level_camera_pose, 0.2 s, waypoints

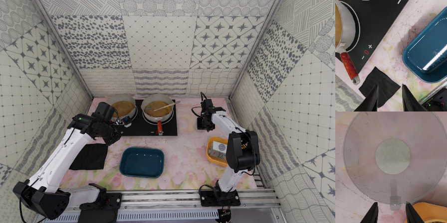R 235 791 513, 2 96 28, 100 0 -8, 41. L -254 654 370, 8 94 34, 60 23 -77, 35. Camera 890, 1 78 63, 100 -1 0
R559698378502596528600500492041 L437664342508594534560523423035

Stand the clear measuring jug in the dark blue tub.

R559699380502596529600500491041 L436664339509595531558521421035
